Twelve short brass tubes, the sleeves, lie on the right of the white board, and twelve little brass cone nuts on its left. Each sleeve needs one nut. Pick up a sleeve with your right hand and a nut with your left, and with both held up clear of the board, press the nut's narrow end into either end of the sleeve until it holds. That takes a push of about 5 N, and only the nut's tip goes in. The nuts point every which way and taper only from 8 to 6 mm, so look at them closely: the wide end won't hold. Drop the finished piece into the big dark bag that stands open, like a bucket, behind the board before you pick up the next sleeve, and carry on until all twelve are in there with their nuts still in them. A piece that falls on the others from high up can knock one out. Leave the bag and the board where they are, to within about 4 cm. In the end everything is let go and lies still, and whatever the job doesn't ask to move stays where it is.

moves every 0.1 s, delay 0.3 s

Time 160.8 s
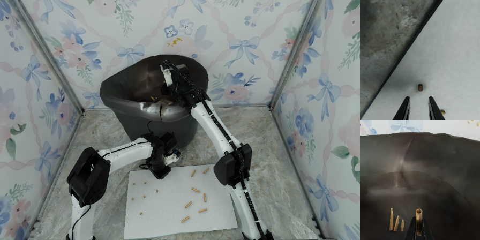C548 R479635421458545579589504546007 L466714353500600500566500425024

hold
hold
hold
hold
hold
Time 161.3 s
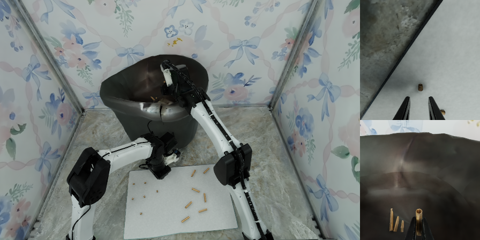C548 R479635421458545579589504546007 L466714353500600500566500425024

R500499499500500500519
R500499499500500500519
R500498499500500500515
hold
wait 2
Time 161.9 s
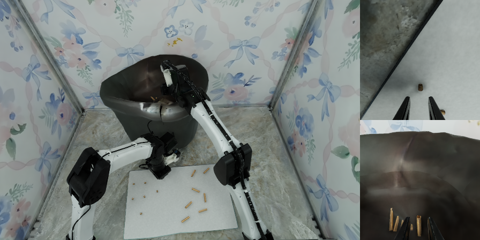C548 R479635421458545578589504546024 L466714353500600500566500425024

R503484495502500501500
R506470489505500503500
R509457485508500504500
R508457485508500504500
R511446480509500505500
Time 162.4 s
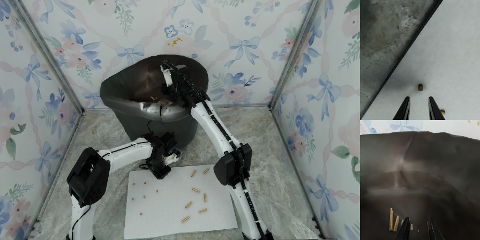C548 R479635421458545578589504546024 L466714353500600500566500425024

R513445475508500504500
R516448471507500503500
R513460476505500503500
R516468471502500501500
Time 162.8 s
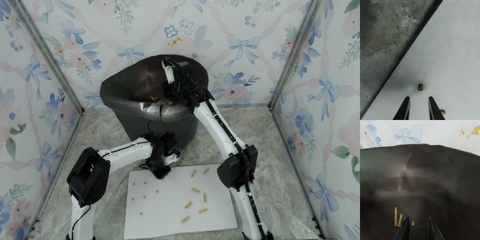C548 R481627417457541580589504546024 L466714353500600500566500425024

R518476468499500500500
R521480463497500499500
R524479458496501498500
R525480455495501498500
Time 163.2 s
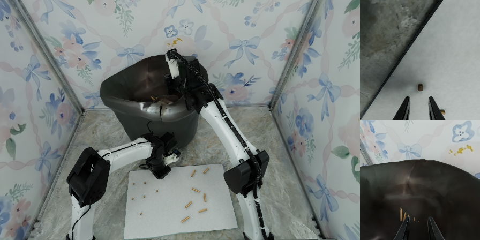C548 R485616410456536582589504546024 L466714353500600500566500425024

R526484455494501497500
R527494455492501496500
R527501455490502496500
R527506456489502495500
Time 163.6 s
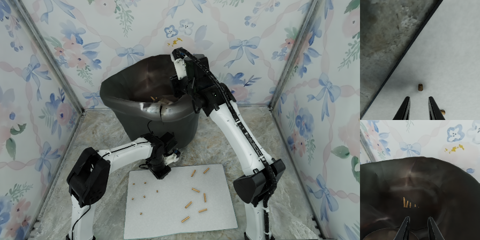C548 R491609399456539581589504546024 L466714353500600500566500425024

R527512457487504496500
R527519458486507497500
R526524460484508498500
R525530464483511499500
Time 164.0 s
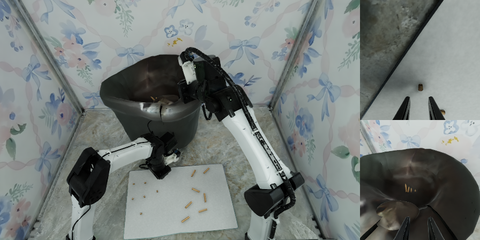C548 R498607387459546578589503545024 L466714353500600500566500425024

R521534467483513500500
R517534472484513501500
R515536475485514502500
R516537478485516503500
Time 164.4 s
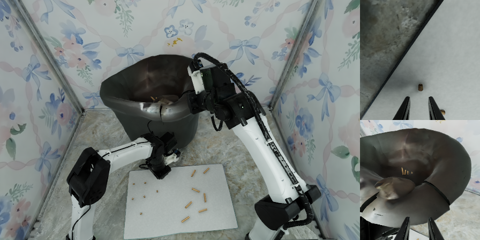C548 R506613377466558574592507537024 L466714353500600500566500425024

R514531481487514502500
R512532483487515503500
R512534484487517503500
R510532485488515503500
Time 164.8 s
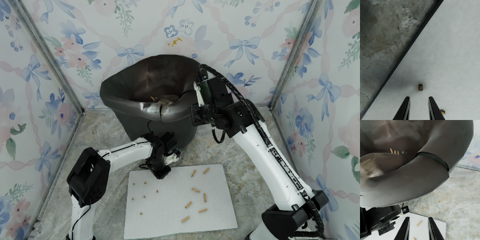C548 R510626371475570567596512524024 L466714353500600500566500425024

R511534486488516503500
R511535486488517503500
R510531487489515503500
R509532487488516503500
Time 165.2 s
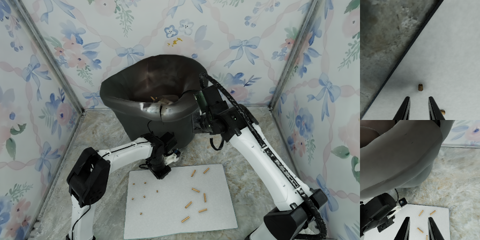C548 R512636368482578560598516509024 L466714353500600500566500425024

R509535487488517503500
R509534488488515502500
R510539488487516501500
R510541490486517502500
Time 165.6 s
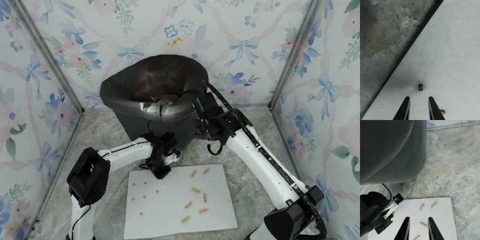C548 R515647366488584553598519493024 L466714353500600500566500425024

R509540491487515501500
R508544492485516501500 L500504500
R508546492485517502500 L500508499500498501500
R508540493486515502500 L500509499
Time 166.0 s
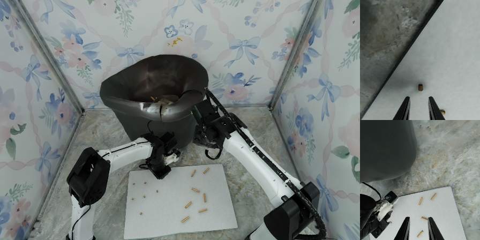C548 R517657364493589545596519478024 L466714353500600500566500425024

R507543493485516503500 L500513498
R505544494485517503500 L499517497499498501500
R505540494486515502500 L498518496498498501500
R505543493485516502500 L496517494498498502500
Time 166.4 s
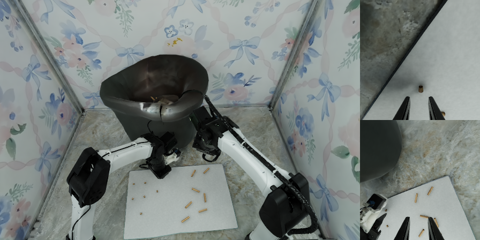C548 R519669363497594534591516462024 L467714354501600501566500425024

R505544494484517503500 L496515494497498502500
R505539493486515502500 L496514494497498503500
R505543493485515502500 L496513494497499503500
R504543491485515502500 L496513494497499503500
